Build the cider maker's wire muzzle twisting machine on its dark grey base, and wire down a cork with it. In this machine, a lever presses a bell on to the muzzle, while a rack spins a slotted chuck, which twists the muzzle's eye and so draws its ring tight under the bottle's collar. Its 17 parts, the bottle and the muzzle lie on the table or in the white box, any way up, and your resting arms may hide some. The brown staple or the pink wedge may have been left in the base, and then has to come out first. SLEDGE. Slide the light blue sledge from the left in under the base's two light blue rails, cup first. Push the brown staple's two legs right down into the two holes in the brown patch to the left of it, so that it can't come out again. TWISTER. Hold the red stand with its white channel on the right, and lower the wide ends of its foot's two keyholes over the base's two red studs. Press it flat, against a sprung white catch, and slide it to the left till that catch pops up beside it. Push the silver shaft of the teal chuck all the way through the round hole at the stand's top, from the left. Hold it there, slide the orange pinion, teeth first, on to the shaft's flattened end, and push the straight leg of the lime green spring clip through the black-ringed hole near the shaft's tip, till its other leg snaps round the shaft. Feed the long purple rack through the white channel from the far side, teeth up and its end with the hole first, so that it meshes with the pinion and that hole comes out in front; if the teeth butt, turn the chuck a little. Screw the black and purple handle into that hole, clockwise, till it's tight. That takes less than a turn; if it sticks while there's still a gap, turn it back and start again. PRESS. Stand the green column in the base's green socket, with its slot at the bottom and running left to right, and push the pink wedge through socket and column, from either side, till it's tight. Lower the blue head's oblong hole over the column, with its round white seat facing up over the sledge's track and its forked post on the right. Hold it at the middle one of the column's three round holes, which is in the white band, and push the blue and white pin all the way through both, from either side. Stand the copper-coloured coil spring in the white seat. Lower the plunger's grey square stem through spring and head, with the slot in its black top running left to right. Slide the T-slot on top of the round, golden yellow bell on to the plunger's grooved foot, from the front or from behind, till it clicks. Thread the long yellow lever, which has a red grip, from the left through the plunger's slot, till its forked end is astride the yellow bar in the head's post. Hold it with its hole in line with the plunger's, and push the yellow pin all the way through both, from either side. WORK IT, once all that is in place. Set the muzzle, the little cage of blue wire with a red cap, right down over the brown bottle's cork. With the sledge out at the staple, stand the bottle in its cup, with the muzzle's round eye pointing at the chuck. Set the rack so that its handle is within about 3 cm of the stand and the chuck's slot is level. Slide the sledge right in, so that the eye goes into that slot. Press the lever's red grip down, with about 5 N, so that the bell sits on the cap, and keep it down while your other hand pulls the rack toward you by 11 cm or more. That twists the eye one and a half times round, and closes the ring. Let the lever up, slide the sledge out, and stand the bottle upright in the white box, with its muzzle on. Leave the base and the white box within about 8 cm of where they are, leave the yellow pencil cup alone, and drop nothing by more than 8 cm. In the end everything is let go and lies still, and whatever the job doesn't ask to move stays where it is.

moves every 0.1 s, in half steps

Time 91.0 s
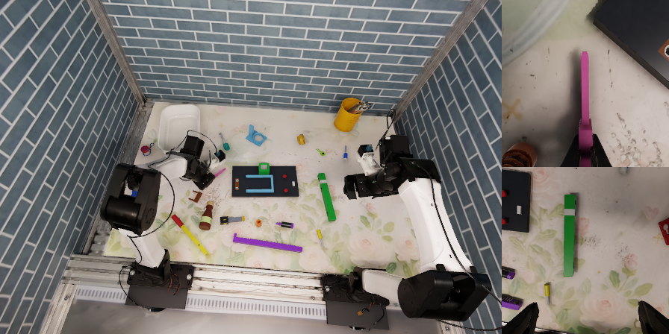C561 R585688331497595530599499513092 L460732362528593522566498425010

L502506500
L500506498
L500506498
L500506498
L500506498
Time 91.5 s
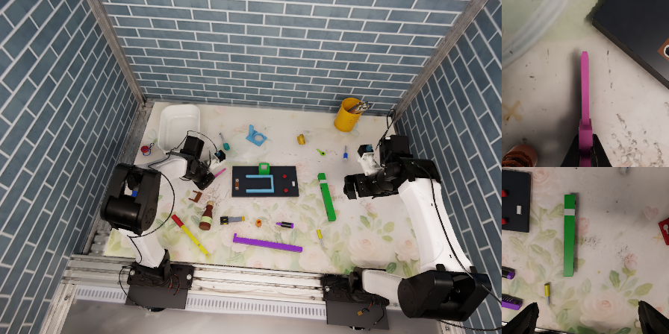C561 R585688331497595530599499513092 L460732362528593523565499424010

L500504498
L500504498
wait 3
L500500500
L500500500500500500514
L500500500500500500506
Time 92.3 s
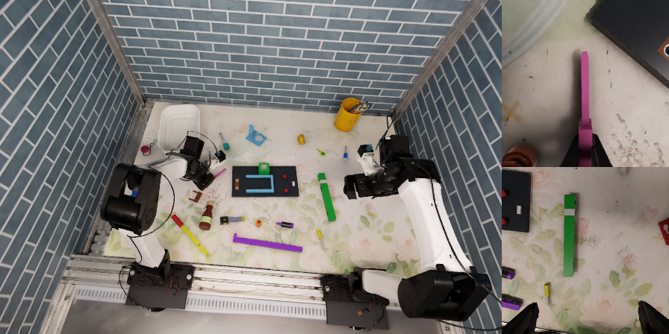C561 R585688331497595530599499513092 L460732362529593523564499424014

hold
hold
hold
hold
hold
L500500500500500500513
